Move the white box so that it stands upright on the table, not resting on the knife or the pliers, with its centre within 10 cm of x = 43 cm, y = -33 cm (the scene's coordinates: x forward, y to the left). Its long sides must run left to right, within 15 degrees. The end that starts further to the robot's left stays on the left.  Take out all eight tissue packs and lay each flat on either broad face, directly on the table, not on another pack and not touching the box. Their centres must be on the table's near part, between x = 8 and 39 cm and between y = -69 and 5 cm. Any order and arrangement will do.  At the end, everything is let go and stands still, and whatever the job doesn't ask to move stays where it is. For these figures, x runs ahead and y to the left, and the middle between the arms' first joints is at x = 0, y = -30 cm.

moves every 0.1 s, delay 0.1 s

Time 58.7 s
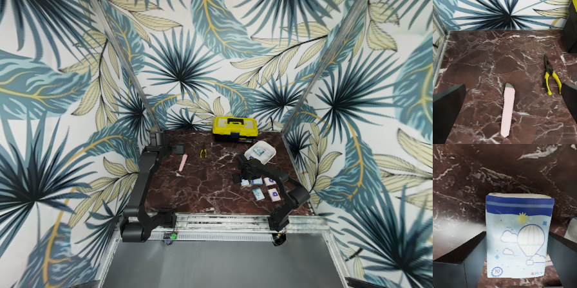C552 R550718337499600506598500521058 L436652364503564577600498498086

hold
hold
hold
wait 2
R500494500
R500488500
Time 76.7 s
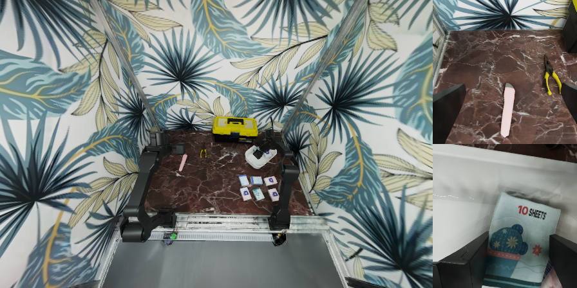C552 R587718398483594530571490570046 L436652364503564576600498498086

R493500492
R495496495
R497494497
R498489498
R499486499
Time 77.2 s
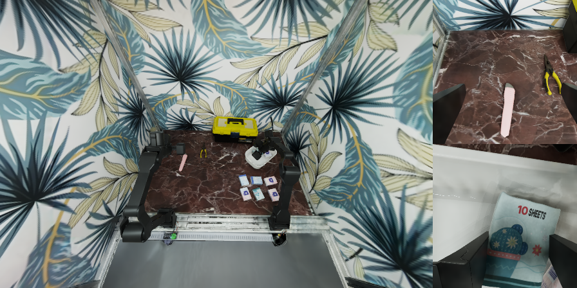C552 R584716395483594530571490570046 L436652364503564576600498498086

R499484500
R501490501
R499490500
R500488500
R500485500
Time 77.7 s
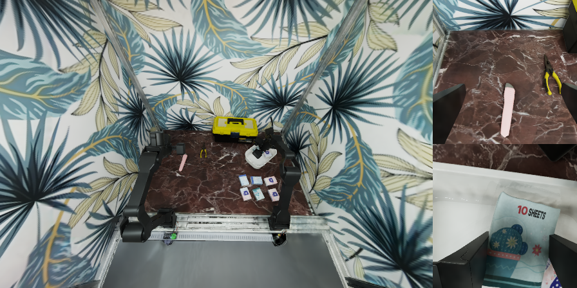C552 R584711395483594530571490570046 L436652364503564576600498498086

R501484500
R500485500
R500487500
R499488500
R500486500
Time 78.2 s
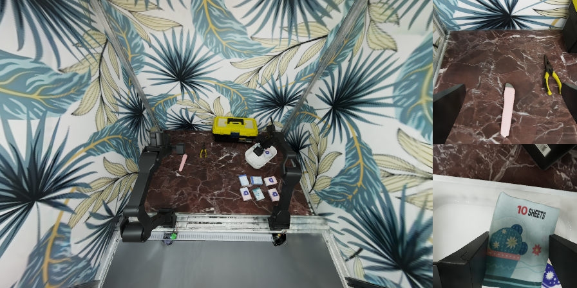C552 R584704396483594530571490570046 L436652364503564576600498498086

R500485500
R500484501
R501484501
R501487500
R499488500
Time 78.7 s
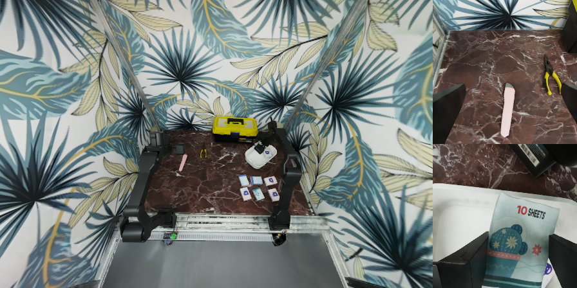C552 R584696396483594530571490570046 L436652364503564576600498498086

R500487500
R500485500
R500485500
R500485500
R500489500
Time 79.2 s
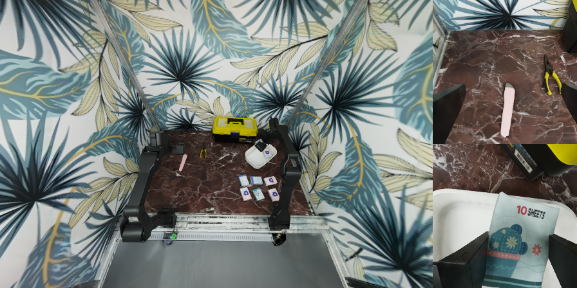C552 R584689396483594530571490570046 L436652364503564576600498498086

R500494500
hold
hold
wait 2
R498501499
R491503498499501500500
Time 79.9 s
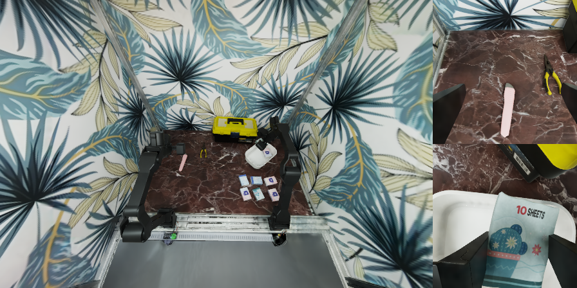C552 R584687396483594530571490570046 L436652364503564576600498498086

R480505494498503500500
R470507490497504499500
R462509487497506499500
R457512482497507499500
R453513477497508499500
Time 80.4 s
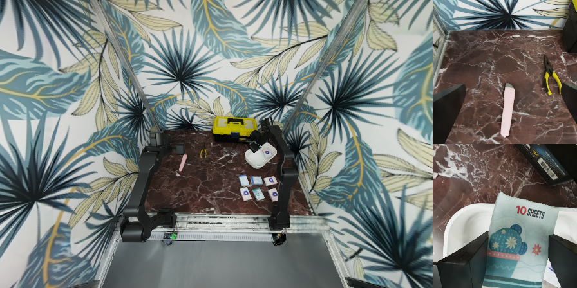C552 R571691391487595527575492565046 L436652364503564576600498498086

R451515471497509499500
R451516466498510499500
R453517462499510499500
R455518458500510498500
R460518455501510498500
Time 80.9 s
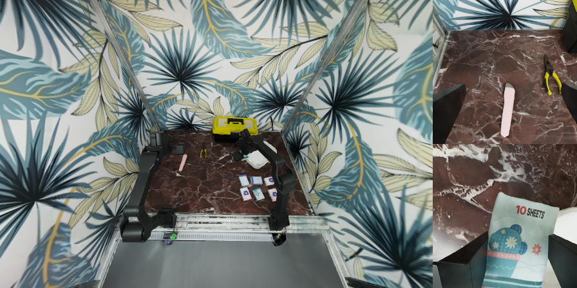C552 R547699375494597525585492553046 L436652364503564576600498498087

R465517454502510499500
R470517453503510500500
R477516455504510500500
R482515458504508501500
R487514462503507501500
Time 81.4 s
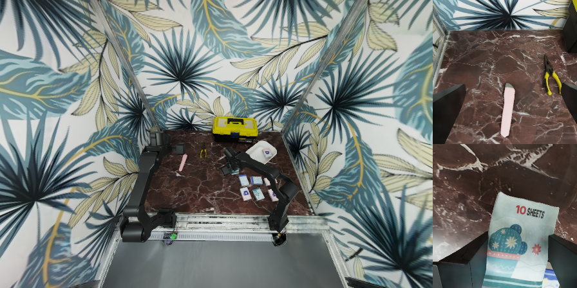C552 R531707352501596529592488538046 L436652364503564576600498498087

R491512467503506501500
R495509473503506501500
R497506481503504501500
R498503490502502501500
R499500497
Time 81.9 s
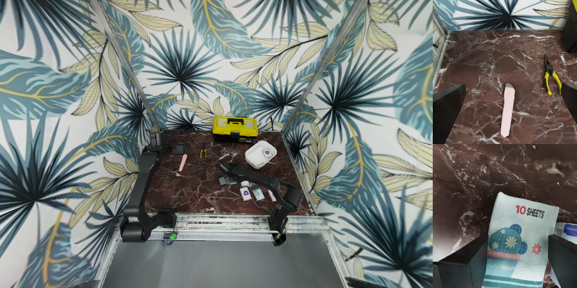C552 R528712338502594534595487529046 L436652364503564576600498498087

hold
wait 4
R499505500
R500509500
R500512500
R500510500
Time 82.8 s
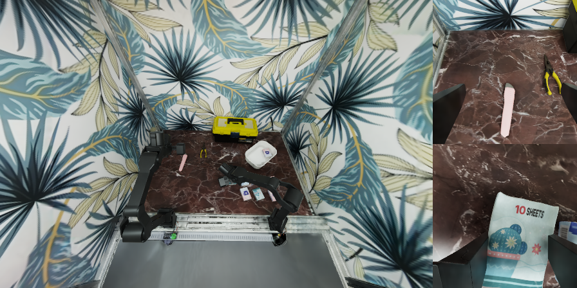C552 R527714338502594535595487529046 L436652364503564576600498498087

R500509499
R501507500
R501504500500500500519
R500502500500500500519
R500501499500500500511
